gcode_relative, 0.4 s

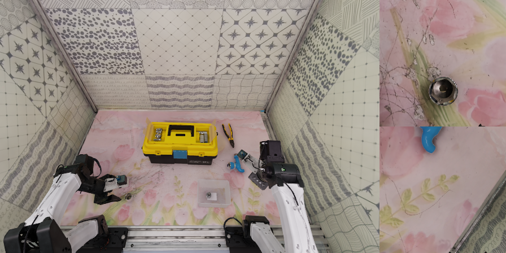R 186 -344 196, 42 -20 -89, 60 -68 44, 54. L 151 255 88, 9 -49 -87, -99 -17 0, 55. Camera -140 -52 873, 65 -1 -76, 0 -100 0

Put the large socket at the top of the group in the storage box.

T1 G91 G1 X0.0 Y0.0 Z0.0 A0.0 B0.0 C0.0 S53.5
T2 G91 G1 X2.6 Y-13.2 Z-25.6 A0.0 B0.1 C0.0 S56.1
